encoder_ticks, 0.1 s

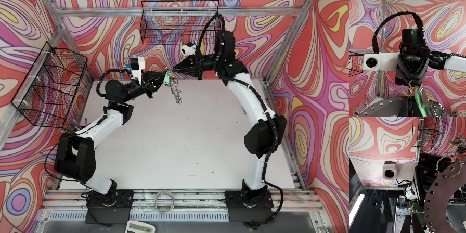R joints 21 110 117 -14 -82 81, 355 5 451, -22 97 -2, 3 -2 -100, 2. L joints -18 88 61 58 52 -31, 348 48 427, 26 -91 32, -97 -24 11, 2. Camera -184 -1 937, 56 2 -83, 1 -100 -2
2282,3304,3379,1887,1111,2965,2,1839,3049,2747,2707,2635,1691,2

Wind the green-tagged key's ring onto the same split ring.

2273,3311,3364,1873,1103,2963,0,1830,3054,2758,2743,2596,1691,0
